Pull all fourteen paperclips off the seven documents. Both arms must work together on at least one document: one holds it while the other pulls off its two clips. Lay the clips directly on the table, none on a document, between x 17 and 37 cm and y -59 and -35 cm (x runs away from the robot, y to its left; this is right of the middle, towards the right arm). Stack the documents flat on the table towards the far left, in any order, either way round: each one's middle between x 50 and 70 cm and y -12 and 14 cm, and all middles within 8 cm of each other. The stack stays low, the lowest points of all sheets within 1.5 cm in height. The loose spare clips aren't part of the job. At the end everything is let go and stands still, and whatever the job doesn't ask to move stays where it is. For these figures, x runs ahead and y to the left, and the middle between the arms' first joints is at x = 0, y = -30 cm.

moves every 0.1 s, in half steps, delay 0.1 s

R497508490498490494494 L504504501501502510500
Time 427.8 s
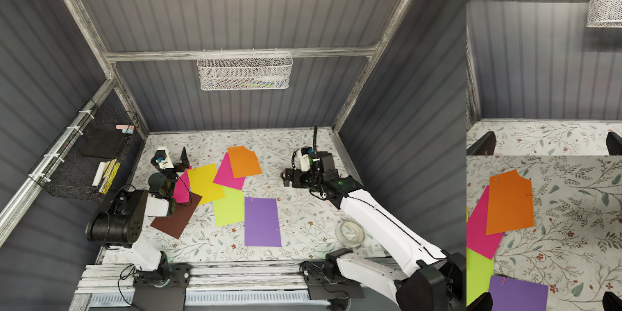C552 R553663353473572564596526511094 L431649379496482598600496503094

R493518481495478491494 L508508500500504523500
R489528468493464483490 L515514500500508537493
R485540454490454480493 L521520500501512548493
R483548447487448477489 L521524500500512552492
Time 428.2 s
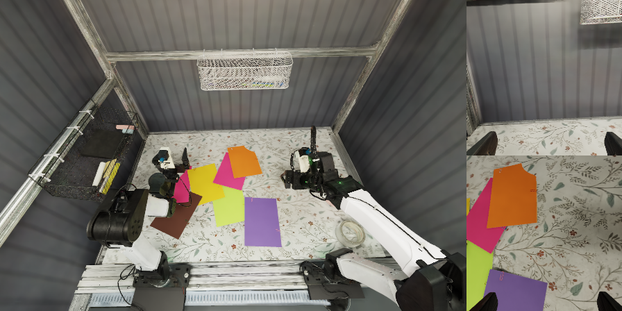C552 R552664351470573561596523519083 L433650379500482598600505501089

R482550443487446475492 L520524499501512556500
R482548443487444475488 L524522498501514558494
R484550442487444475492 L524522498501514558500
R481552439484442473488 L524526498499514558494
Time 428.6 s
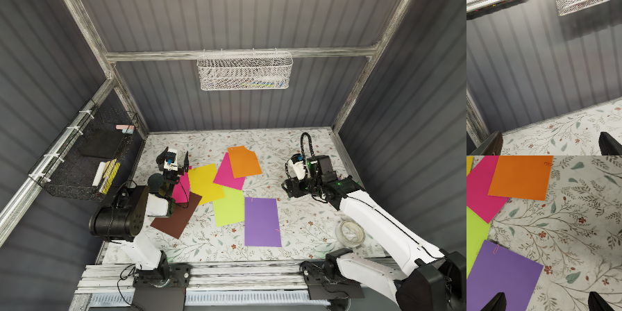C552 R550669345466579551591513540068 L435653379510483598595530495081

R480554435484442473492 L524528498499514558500
R480554435485442475489 L523532500497514559494
R483552436485442475493 L523536500496512559495
R484552436485444475488 L521536502496512559493
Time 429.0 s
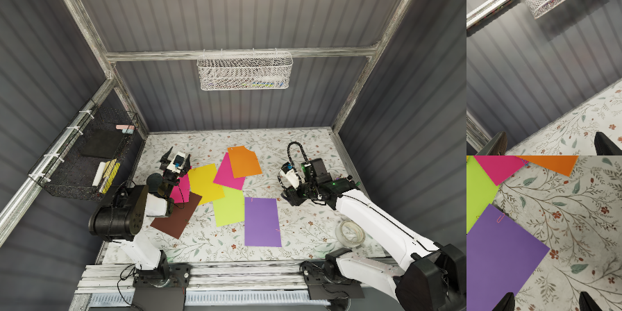C552 R548675339465585539579505561054 L438655379521485597584554490074

R484550436485444475492 L521532502497514559500
R486550435485444475489 L519526503499514556494
R490550434484444473492 L519522503501514556500
R493550436484444471488 L521518502501514558494
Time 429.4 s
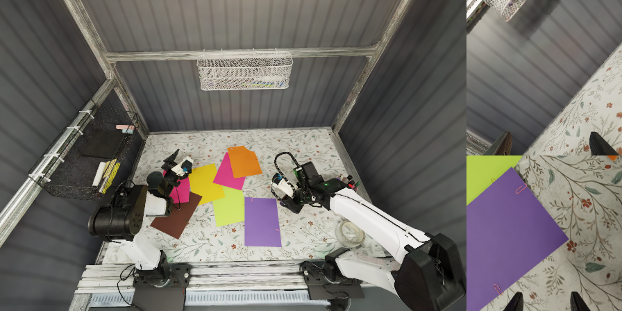C552 R544681332466590526561500579039 L441661379530494595565574484066

R497550435484446471492 L519514501501514558500
R499550436484446471489 L519512501501514558494
R501550437486446471492 L519514501501514558495
R501552437486452473493 L519520501501512556493
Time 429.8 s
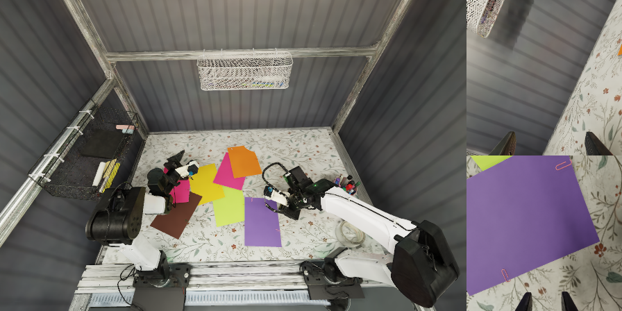C552 R541687325472595514538498592024 L444664379536502593542589481058

R504552439487460475500 L518520499500512552500
R509544448488470480500 L516516498499510542500
R509536456491478484500 L516508498499510535500
R509532464492482488500 L515504500500510529500
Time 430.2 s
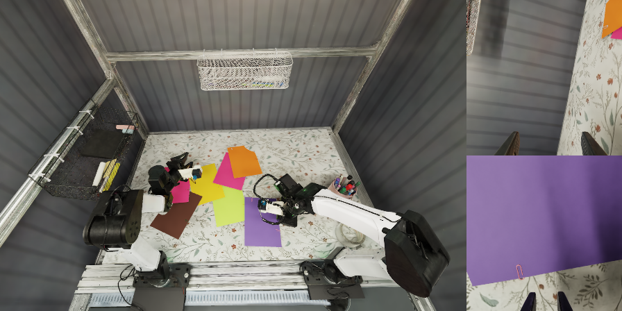C552 R540693318479598505520499598020 L445668379538511592520596480053

R506528467493486489500 L513502501501508525500
R507528471493488489500 L511500501501508520500
R507524471493488491500 L510498499501508518500
R507524473493490491500 L510494499502506516500
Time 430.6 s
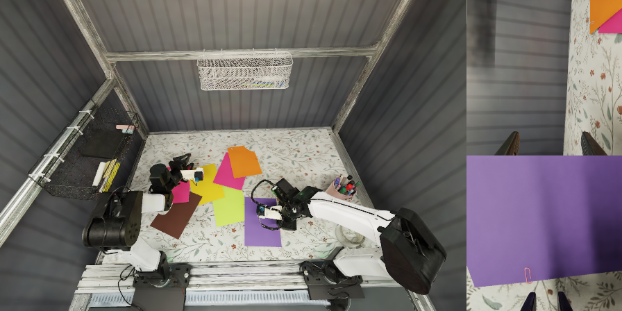C552 R539696315481598503514499599020 L446670379540517590508597479053

R508520475493492491500 L510490499503506512500
R509516479493494491500 L512492499502506516494
R512512482494496493500 L511496501502506522494
R512510484494496493500 L509492502503506520500
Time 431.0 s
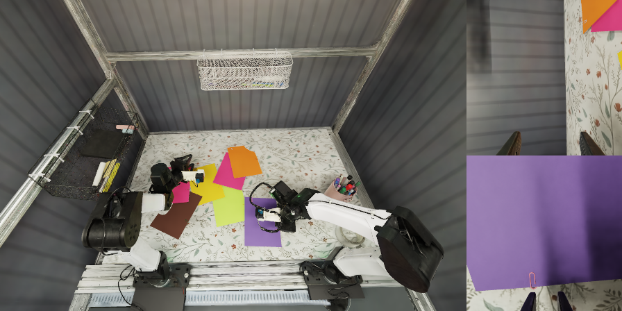C552 R538697314482598503512499599020 L447671378541520589500598478049

R512510482494496493500 L505490503502504514500
R514510482494496493500 L502490501502502508500
R512510484494496493500 L502488501
R509506487496498495500 L501486502
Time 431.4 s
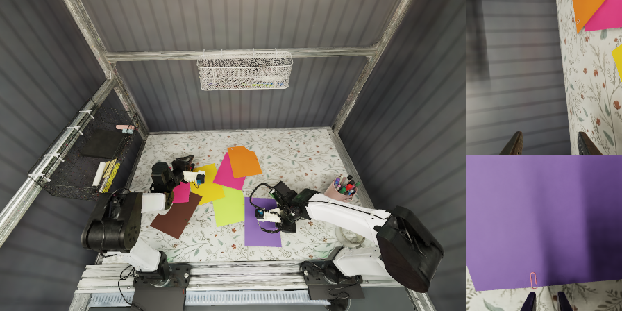C552 R539698313483598502511500599020 L448672378541522588494597479047

R506504492 L502486501
R504502493 L501486504
R503500497 L501490502
hold
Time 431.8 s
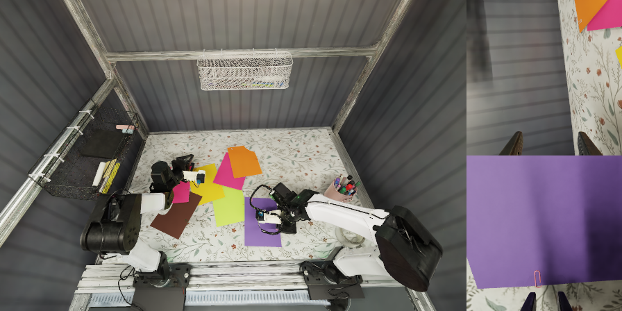C552 R540699312485599501510501599020 L448670379541521589493598480047

hold
hold
hold
R497502497500498500500
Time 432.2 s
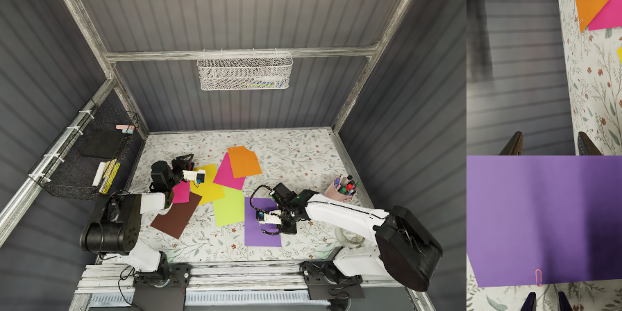C552 R540699312485599501510501599020 L448670379541521589493598480047

R493506491500496500500
R491508488500494500500
R491510488500494500500
R493508496
R493504504
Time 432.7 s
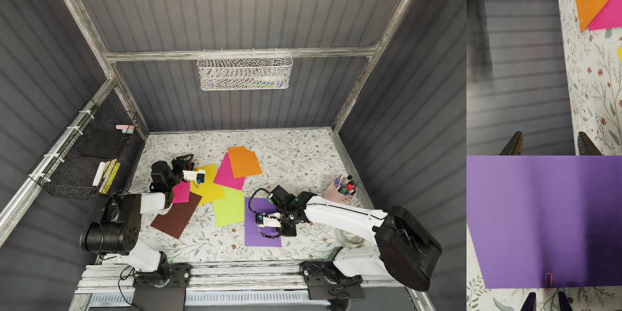C552 R539700309486599499506502600020 L448670379541521589493598480047

R495502505
R493502506
R496502507
R495502505
R495500505
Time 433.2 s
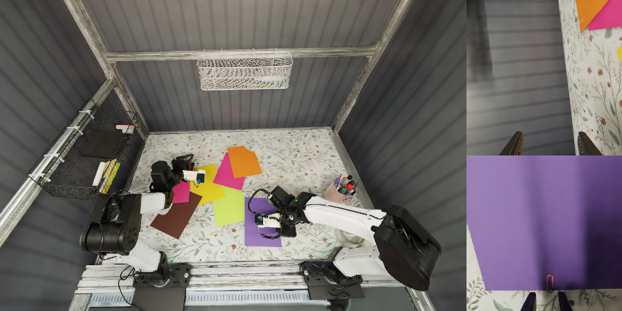C552 R539700309486599499506502600020 L448670379541521589493598480047

R497500503
hold
hold
hold
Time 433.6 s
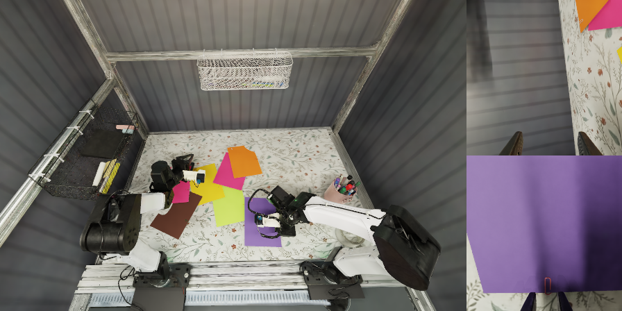C552 R538700310485599500506501600020 L448670379541521589493598480047

R502508499
R504516499
R506514498
R504508501
R501506504
R501510504
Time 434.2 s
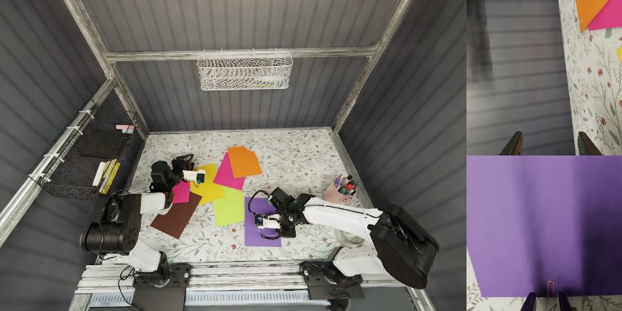C552 R539702309485599500506501600020 L448670379541521589493598480047

R502514501
R502516501
R501514502
R501516504
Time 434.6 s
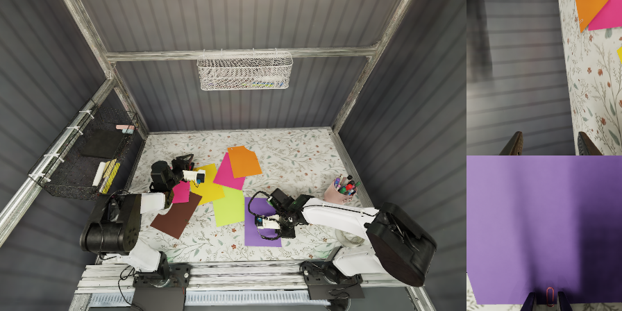C552 R539704309486599500506501600020 L448670379541521589493598480047

R502516501
R502520501
R502520501
R502522501
R502522501
R502522501
R502522501
R502522501
R502522501
R502522501
R502522501
R502522501
R502522501
R502522501
R502522501
R502522501
R502522501
R503508503
R503496503
R504496505
R502494508
R500498508
R500502508
R500510508
R500516506
R502516506
R502518506
R502522506
R502522506
R502522506
R502522506500500500495
R502522506501500502495
R502522506500500500493
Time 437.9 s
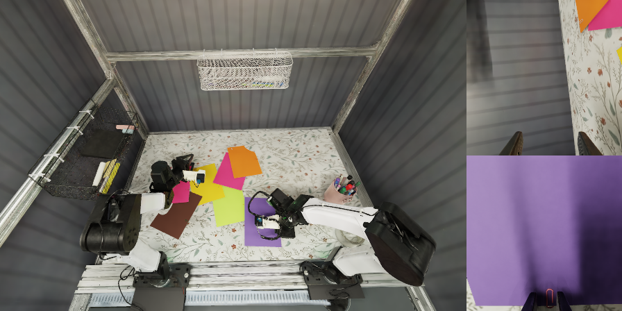C552 R539704310485599500506501600017 L448670379541521589493598480047

R501522504500500500493
R503522503500500500494
R502522501
R502522501
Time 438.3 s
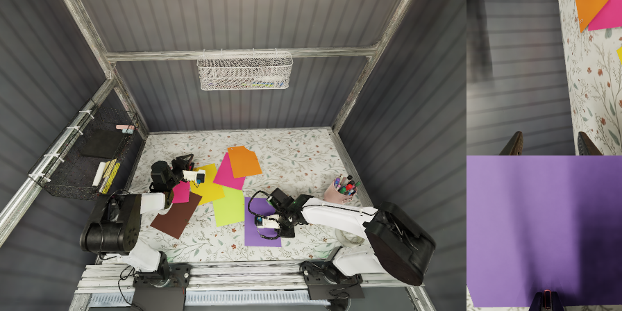C552 R539704310485599500507501600009 L448670379541521589493598480047

R504522501
R504522501
R504520501500500500495
R504520501500500500495
R504520501498500499495
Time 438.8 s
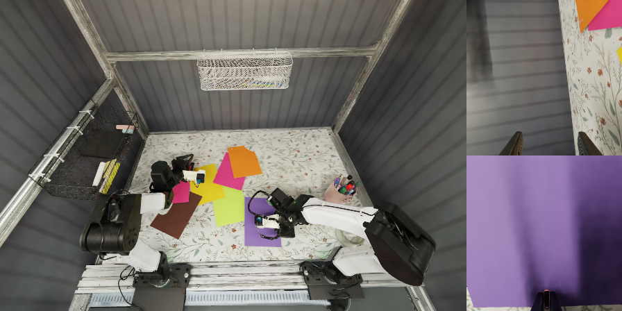C552 R539704310485599500507501600006 L448670379541521589493598480047

R504520501498500499495
R504520501498500499495
R504520501498500499506
R504520501
R504520501
R504520501
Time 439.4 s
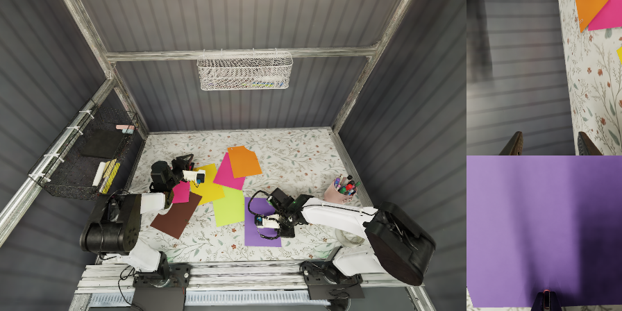C552 R539704310485599500507501600006 L448670379541521589493598480047

R504520501
R504520501
R504520501
R504520501
R504520501
R504520501
R502506499 L515504488499510498500
R502494499 L532506475501522496500
R500468506 L552510461503534495500
R499442513 L563510451506544492500
R494416524500498500500 L569508448508546492500
